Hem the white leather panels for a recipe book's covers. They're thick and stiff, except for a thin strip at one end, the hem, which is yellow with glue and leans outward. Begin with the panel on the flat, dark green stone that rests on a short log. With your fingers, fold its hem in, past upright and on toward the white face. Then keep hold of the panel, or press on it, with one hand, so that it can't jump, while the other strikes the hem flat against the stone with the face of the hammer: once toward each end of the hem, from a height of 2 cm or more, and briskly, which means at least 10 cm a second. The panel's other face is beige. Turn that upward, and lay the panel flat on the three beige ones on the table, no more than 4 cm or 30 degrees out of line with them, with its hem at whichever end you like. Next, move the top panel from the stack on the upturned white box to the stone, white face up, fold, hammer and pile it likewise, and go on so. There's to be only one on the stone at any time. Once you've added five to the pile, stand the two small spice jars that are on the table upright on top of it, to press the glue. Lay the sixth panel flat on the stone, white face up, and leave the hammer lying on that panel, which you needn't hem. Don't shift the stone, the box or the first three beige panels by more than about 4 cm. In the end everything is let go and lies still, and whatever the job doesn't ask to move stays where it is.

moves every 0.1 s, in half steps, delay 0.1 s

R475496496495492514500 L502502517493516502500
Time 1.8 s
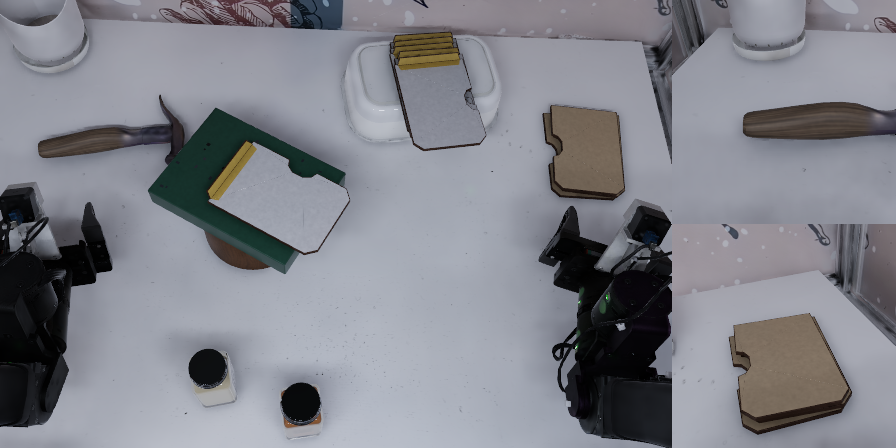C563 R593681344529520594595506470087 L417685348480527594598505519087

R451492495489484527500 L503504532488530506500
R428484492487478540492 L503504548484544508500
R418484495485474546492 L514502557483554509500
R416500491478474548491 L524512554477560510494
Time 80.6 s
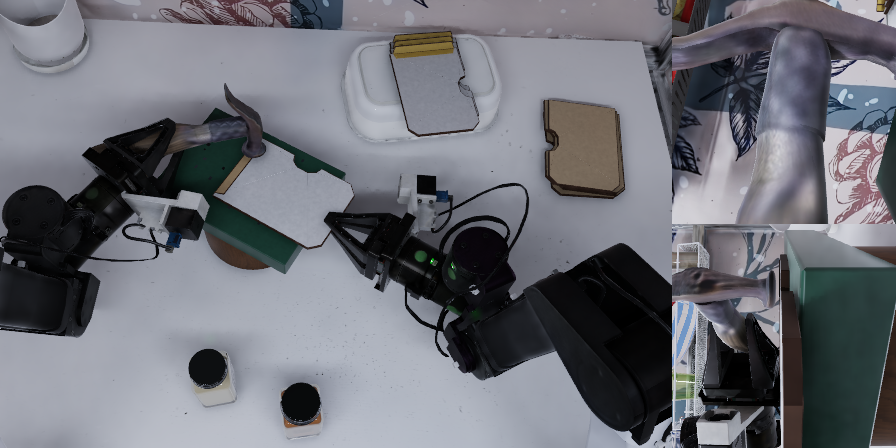C563 R504678342414502550502600500005 L459664365561490579517599500031

L465444437503504482490
L465468427503504492490
L478490443502506497490
L498520466500506510490
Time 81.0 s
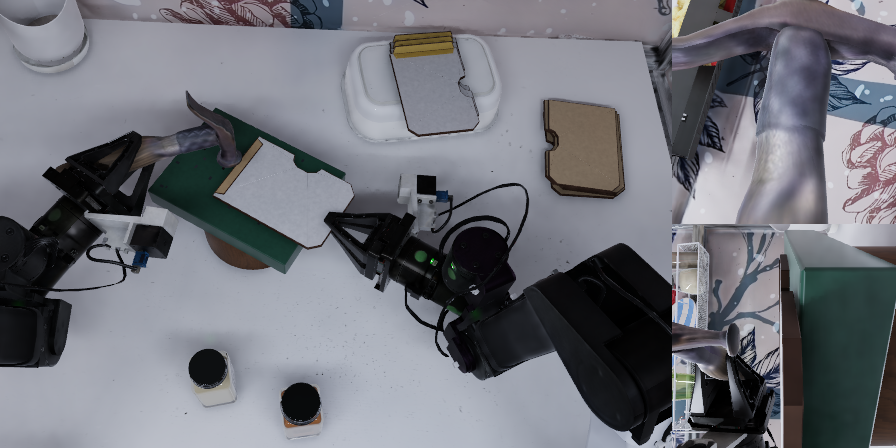C563 R504678342414502550502600500005 L451658354558486580524597499031

L514538488503506520490
L519564495501504528490
L522588497497504536490
L512534497498504516490
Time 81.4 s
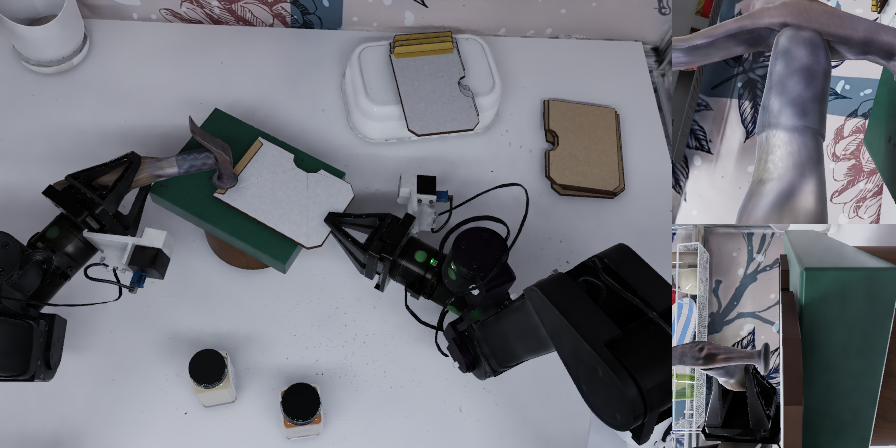C563 R504678342414502550502600500005 L451663352560490580518598499031

L504492495495502496490
L498476496489502484490
R500488500 L486450502491504473490
R500474500 L475426506496504466490
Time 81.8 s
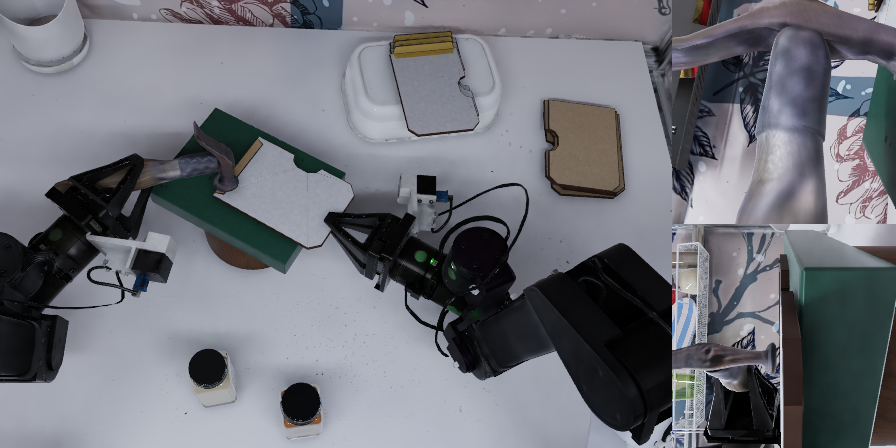C563 R504678342414502550502600499005 L452663352560489579516599501031

R500470500 L471426511497504468490
R506444495 L459406524501504476490
R515418491 L450390532502504484490
R539420502504508501496 L470412532487498485490
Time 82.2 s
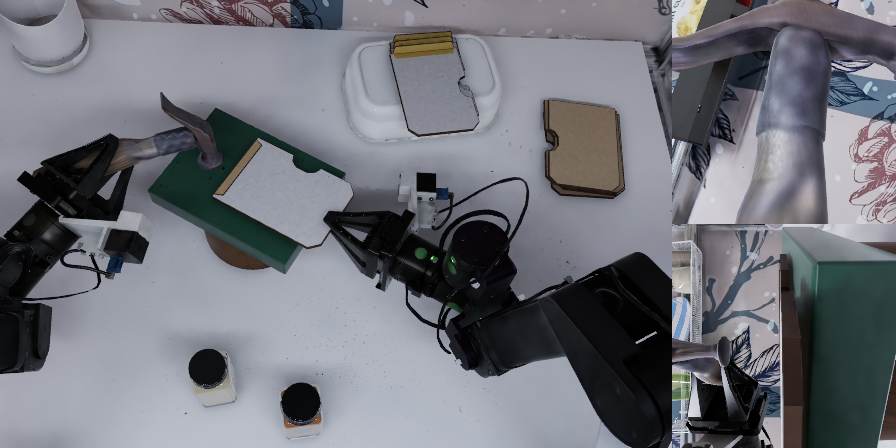C563 R504676341413507549506600496005 L445653354558483579528596501031

R567428519513516500496 L500448530466492482490
R590434544523528500496 L528494526447486477490
R608434560530536498496 L534516534438482475490
R618432573531546496496 L523520538437474474490
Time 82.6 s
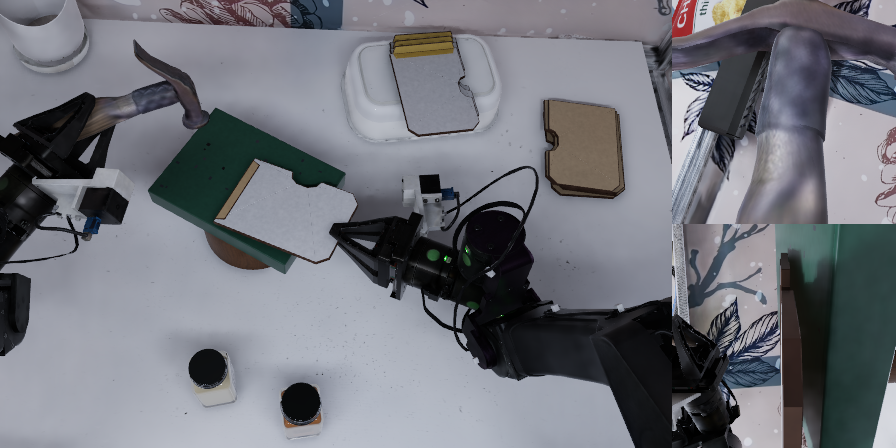C563 R507674336410513541511599493005 L445643357555485582534594494031

R626430582535552494496 L514514541438468475490
R606430582534552498496 L504508528453474482490
R611428588535556497496 L506500525456476481490
R595430583537554498496 L502496514470482487490
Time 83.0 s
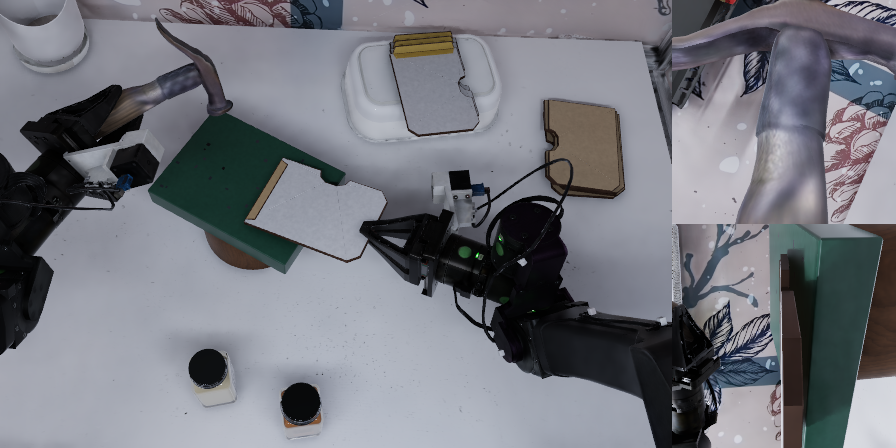C563 R515673336410516541514599494005 L449646362547502588543587476031

R614428591539558495496 L511484516469480484490
R604428588541556496496 L512474507480486487490
R594428585541556496496 L509466505490492490490
R606426589543560493496 L512462507485488486490
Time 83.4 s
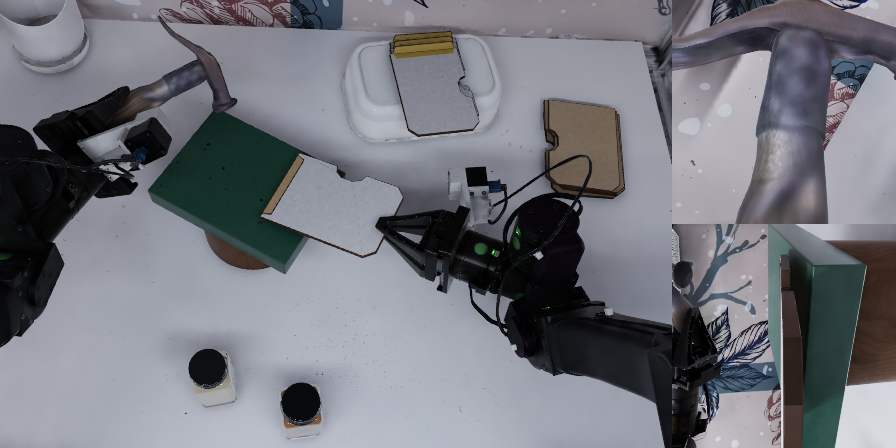C563 R520673338411517543516599495005 L450650365539517591550579464031

R601426588542558495496 L511460506489490489490
R600428587540558493496 L515454504496494489490
R611426591545562491496 L518458506488490486490
R607426590543560493496 L515464504489492489490
